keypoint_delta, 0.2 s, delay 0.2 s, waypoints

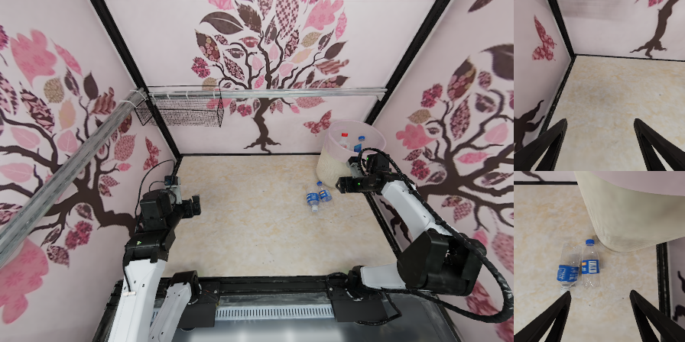R 401 619 430, -8 84 53, 100 4 8, 77. L -272 540 318, -9 54 83, 100 1 10, 89. Camera 799, 0 77 64, 100 0 0

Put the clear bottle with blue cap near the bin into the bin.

R494554507485513451475527457 L499498500511498499501502501
